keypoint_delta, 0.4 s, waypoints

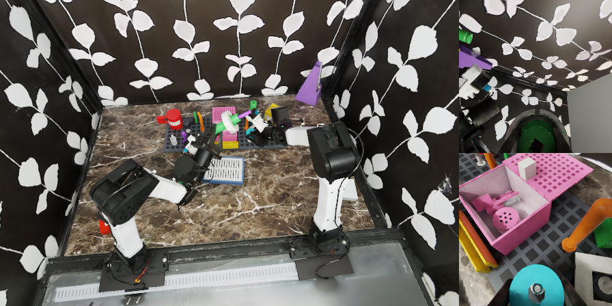R 85 819 635, -62 63 47, 63 3 78, 40. L -52 638 515, 40 -27 87, -53 -85 -2, 28. Camera 880, -1 84 55, 100 1 0

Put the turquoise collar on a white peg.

R500505501525500530474498468 L500500500515523500485476500
